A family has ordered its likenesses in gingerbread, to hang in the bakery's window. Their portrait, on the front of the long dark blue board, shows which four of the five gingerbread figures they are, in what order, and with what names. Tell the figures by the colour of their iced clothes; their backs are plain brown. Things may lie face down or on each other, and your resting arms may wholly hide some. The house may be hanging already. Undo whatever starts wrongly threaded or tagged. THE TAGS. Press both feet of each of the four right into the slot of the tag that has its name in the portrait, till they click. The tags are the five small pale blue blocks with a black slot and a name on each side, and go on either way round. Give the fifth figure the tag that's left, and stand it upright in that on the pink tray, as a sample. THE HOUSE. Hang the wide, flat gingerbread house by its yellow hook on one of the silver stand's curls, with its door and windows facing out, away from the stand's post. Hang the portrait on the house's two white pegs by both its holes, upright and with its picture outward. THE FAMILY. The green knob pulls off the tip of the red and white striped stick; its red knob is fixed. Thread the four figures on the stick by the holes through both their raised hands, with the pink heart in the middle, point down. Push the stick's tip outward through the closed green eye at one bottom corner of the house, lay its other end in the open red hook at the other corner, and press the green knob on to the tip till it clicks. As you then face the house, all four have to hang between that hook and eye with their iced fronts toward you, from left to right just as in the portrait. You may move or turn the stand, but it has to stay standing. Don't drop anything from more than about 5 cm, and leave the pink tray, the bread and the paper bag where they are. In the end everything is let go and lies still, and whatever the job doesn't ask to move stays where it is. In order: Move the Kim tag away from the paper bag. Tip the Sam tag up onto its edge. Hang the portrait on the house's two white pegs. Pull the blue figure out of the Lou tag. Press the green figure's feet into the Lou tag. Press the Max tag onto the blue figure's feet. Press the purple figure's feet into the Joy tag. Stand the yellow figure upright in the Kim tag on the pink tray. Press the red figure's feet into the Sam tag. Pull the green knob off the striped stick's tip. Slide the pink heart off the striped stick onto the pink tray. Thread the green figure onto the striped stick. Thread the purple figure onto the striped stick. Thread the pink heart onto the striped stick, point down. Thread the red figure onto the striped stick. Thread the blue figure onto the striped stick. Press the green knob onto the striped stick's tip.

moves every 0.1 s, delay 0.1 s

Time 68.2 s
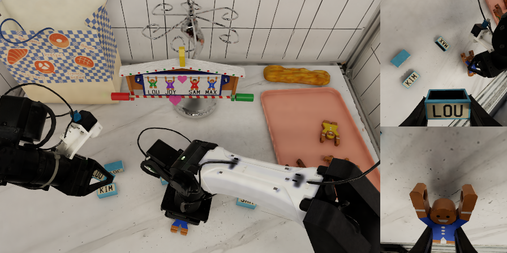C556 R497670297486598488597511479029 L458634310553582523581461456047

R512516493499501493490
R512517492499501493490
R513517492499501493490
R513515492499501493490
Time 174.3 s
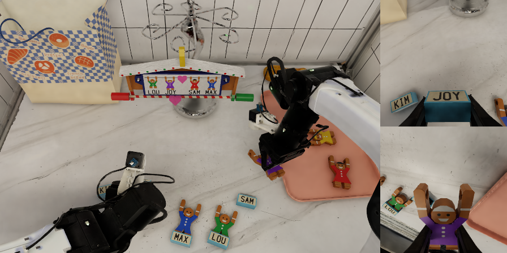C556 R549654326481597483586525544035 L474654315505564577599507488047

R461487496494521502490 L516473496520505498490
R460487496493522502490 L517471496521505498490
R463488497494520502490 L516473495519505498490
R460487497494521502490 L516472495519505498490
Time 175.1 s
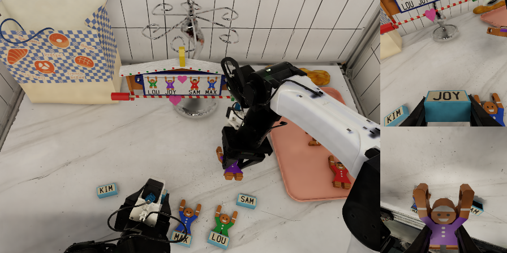C556 R524650322472594479595530507035 L485647307519539590595517472047

R461488502496520502490 L516475493517505497490
R459488501495520502490 L517475493517505497490
R459487501496521502490 L517474493517505496490
R461488503497520502490 L516474493516505496490
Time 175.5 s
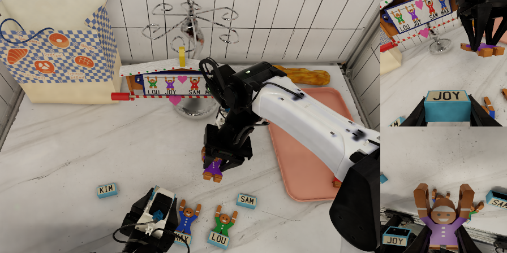C556 R513648321468592479595530488035 L490644304526526593592524468047

R464488503497518503490 L516476498515504495490
R469489504498516503490 L515476502514504494490
R477491506499512502490 L513479503511503494490
R485493506501508502490 L511481506508502494490
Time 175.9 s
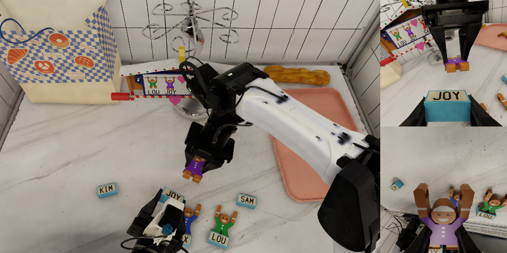C556 R503646320465591480591529471035 L494642303531516594589531466047

R491494506502505502490 L510483508505502493490
R494494506502503502490 L509488511504502494490
R495494505503501502490 L510489510503502494490
R495494505503500502490 L510489507503502494490
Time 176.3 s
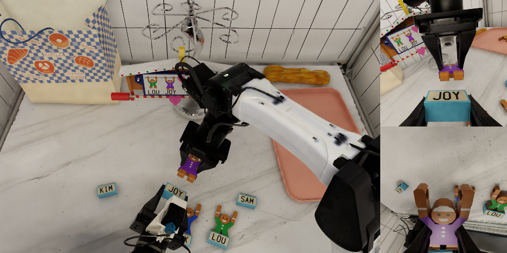C556 R501645320463591480590528466035 L495642305531512594589532467047

R496494505503500502490 L511488507502502493490
R496495505503500501490 L511487508502502493490
R497496504 L511488510502502493490
R498497502 L510488507502502493490
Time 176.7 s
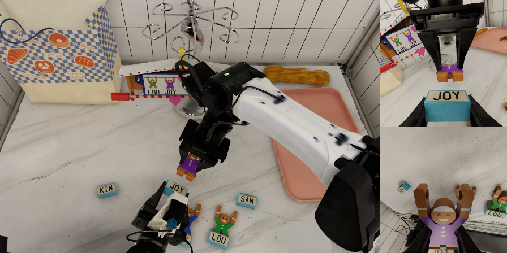C556 R501644321462591481589530466035 L496642307531511594589532467047

L510488505502502494490
L509487502502502494490
L508487502502502494490
L508488502502501494490
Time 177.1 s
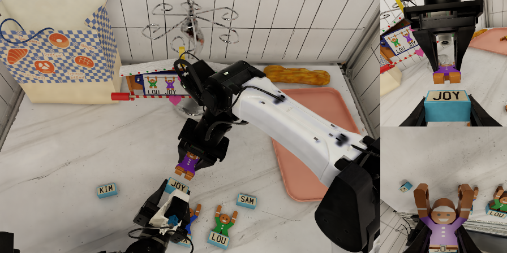C556 R500644321462591482589531466035 L496642308532511594589532466047

L507488502502501494490
L506489502501501495490
L503493501501501496490
L501496500
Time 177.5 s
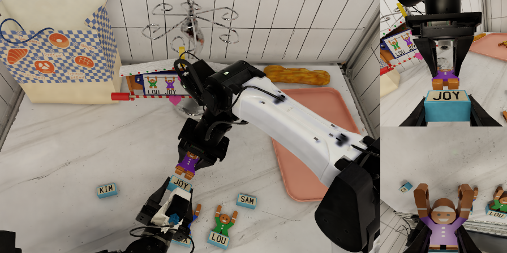C556 R500644321462591482589530466035 L498640309533509594589529466047

L501497500
hold
hold
hold
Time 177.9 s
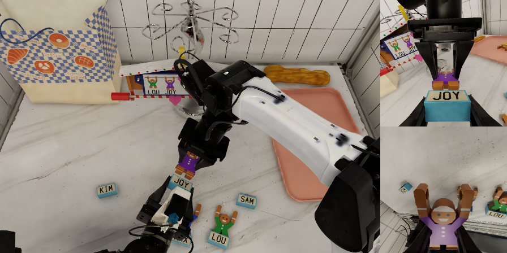C556 R500644321463591482589530466035 L498639309534508594590527465047

L500500502
L501500504
L502500507
L503501508499500501490
L504503508
L504505507
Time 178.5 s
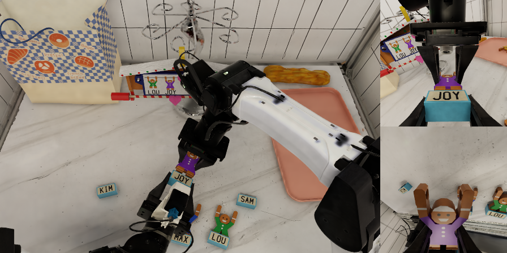C556 R500644321463591482589530466035 L498638311533507594590526466047

L504508506499500503490
L503510505499500504490
L502508504499500503490
L501505502
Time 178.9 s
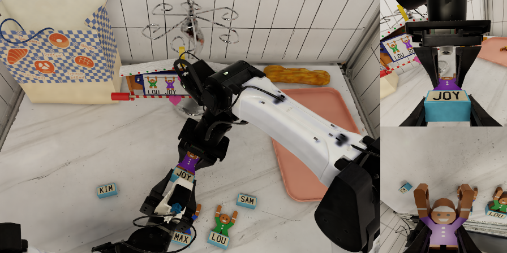C556 R500644321463591482589530466035 L499639313533508594590527466047

L501503501
L501503500
L501503500
L501503500
L501503500
L501502500
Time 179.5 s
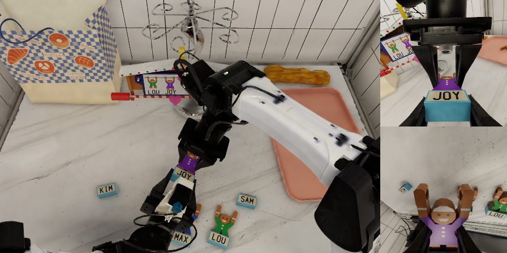C556 R500644321463591482589530466035 L499639313533508594590527466047

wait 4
L500502502
L500503505
L501505510501500500490
L502506515
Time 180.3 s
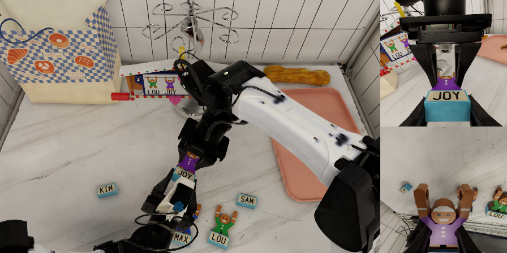C556 R500644322463591483589530467035 L500640314533508594590528466047

R500499497 L502505515503498500490
R500498495497499502490 L501503514504496501490
R499497492496499502490 L501502509502502500490
R496497490496499502490 L500502506498508499490
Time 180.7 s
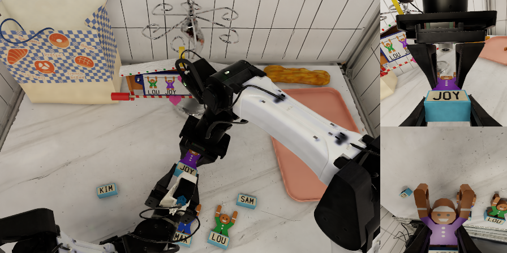C556 R501645325464592487589530467035 L501641318532506595591528468047

R495497488496499502490 L497502504499502501490
R495497486495498502490 L495502502502495502490
R496497485495497502490 L497502501500498501490
R496497486495498502490 L499502501497505499490
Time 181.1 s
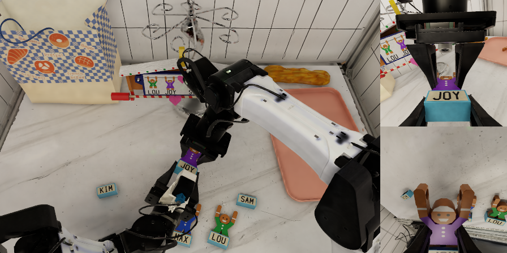C556 R501645325464592488589531466035 L501641319534505594590528466047

R496497487495498502490 L498501499497503500490
R496497488495499502490 L497500496497500501490
R496497488496498502490 L497500496498497501490
R496497488496498502490 L497499494498498501490
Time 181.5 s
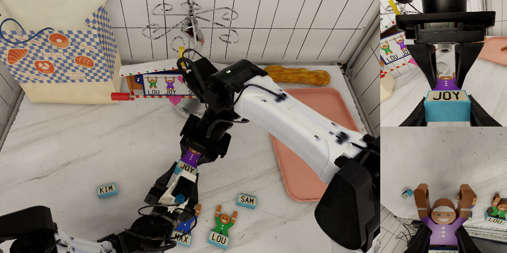C556 R501645325463592486589530465035 L501641318535506593589528465047

R496498491497498502490 L497498494498498501490
R497498493 L497498494497498501490
R497498495 L497498496
R497499497 L497499499
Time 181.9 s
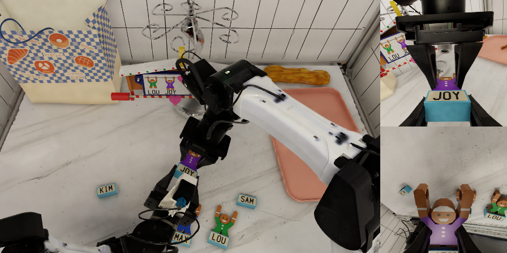C556 R501645322463591483589530467035 L501641316533508594589528466047

R498499499 L498500500
hold
hold
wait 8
L498500501499500499518
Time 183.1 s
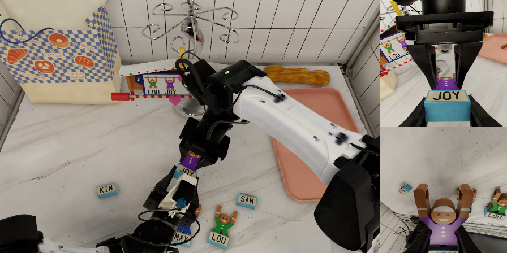C556 R501644322463591483589530467035 L501641316533509594590528466047

L498500501499500499518
L498500501499500499517
R507502514506502497490 L499499500
R515505526509505495490 L500498499
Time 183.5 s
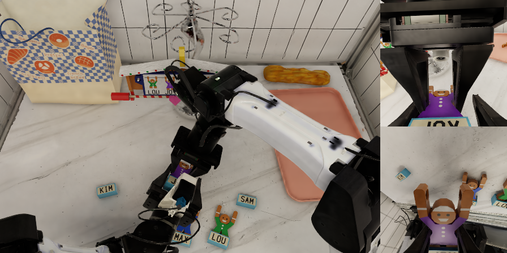C556 R496643314459587473589532468035 L500641316533510594589529466064

R515505527510505495490 L500497499
R512505523510503495490 L498495496
R508505516509501495490 L497495493
R505503509507500496490 L494492484
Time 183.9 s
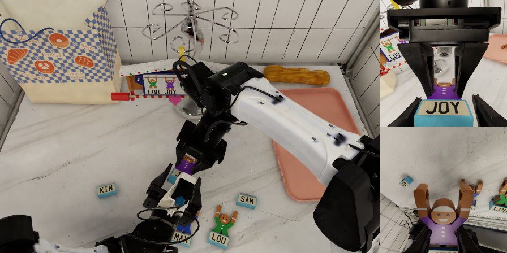C556 R498643319459589478588532465035 L500640316533509594590527466064

R504502506504500496490 L490493477
R503501502503500498490 L487494471
L484495472499497503500
L484499478499496505500
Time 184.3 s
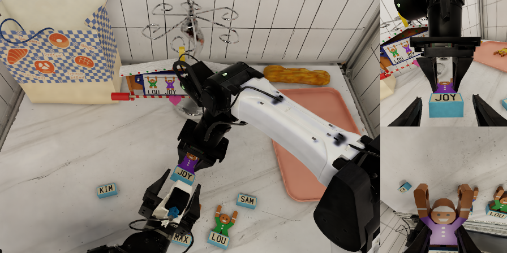C556 R500645321462591482589530466035 L500634309537506593590524463064

L484503484499496505500
R505503494500499499490 L483511493496494506500
R511507489500499497490 L483516498493494506500
R520512481502498495490 L481519502489492505500
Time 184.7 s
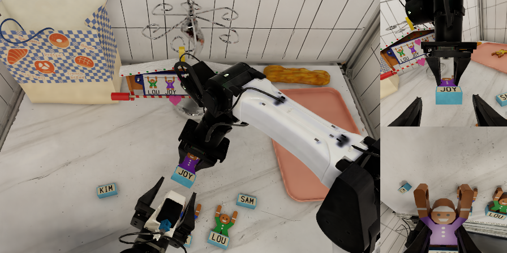C556 R501645320463591483590529466035 L496632304535509593590523464064

R526514477503498493490 L480520504485491504500
R527515477505497493490 L481520505484491503500
R526515477506497493490 L480521507483490503500
R526517477506496493490 L478524506482490504500
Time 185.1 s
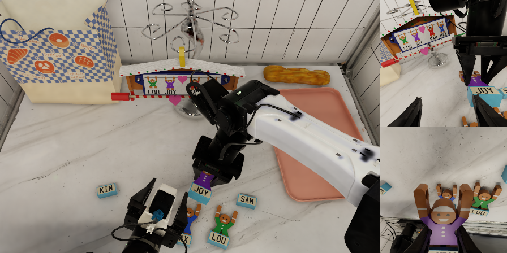C556 R510649312470594484592523467035 L492634305530519594593518467064

R527519477506496493490 L479525505482491504500
R528519478506496492490 L479523504482492503500
R528519478506496492490 L479523503482492502500
R528519478506496492490 L479522503481492502500
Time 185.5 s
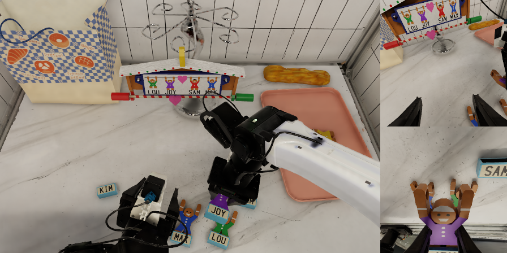C556 R521655302479597488594517471035 L486639308520536591596512474064

R529519477505496491490 L480520502481492502500
R529519477505497491490 L480519502481493502500
R529519477505497491490 L481518501482493501500
R530521477505497491490 L479519501481493501500
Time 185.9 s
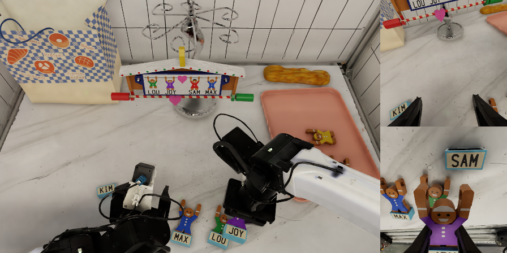C556 R531660293487599492596511475035 L480643310513552584598507480064

R530522477505498490490 L479519501480492501500
R524520483504498492490 L482516501482493501500
R517522489503499494490 L481518501480493501500
R510524496503500495490 L479522501477492501500
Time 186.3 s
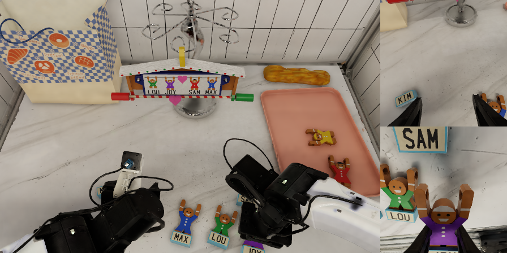C556 R539665286494600495598505479035 L475646312509564576599501488064

R506525499502501496490 L476525501474491502505
R502524501 L476525500473491501505
R500519503 L477525498472492501500
R500517502 L477525498472492500500
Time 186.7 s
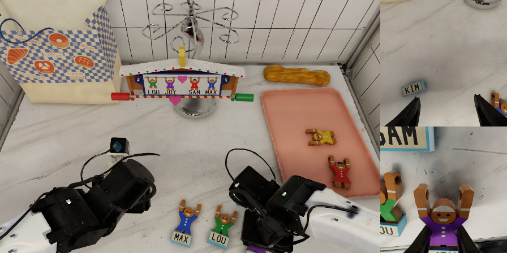C556 R541672285495600497598504479035 L466651315501581558600497502069

R500511501 L477524497472492500500
R501508499 L477523496472492500500
R502507498498500497490 L478523495471493500500
R503507497498500497490 L479521495472494499500
